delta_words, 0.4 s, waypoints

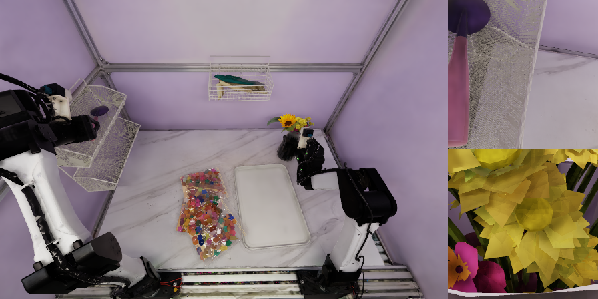R 333 638 599, -5 5 100, 100 2 5, 91. L -404 389 406, -7 58 82, 99 -9 14, 46. Camera 795, 0 77 64, 100 -1 0

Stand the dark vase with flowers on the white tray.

R left 1 up 4 away 12 tipaway 1 tipright 1 open 1 L left 1 near 1 tipaway 0 open 1
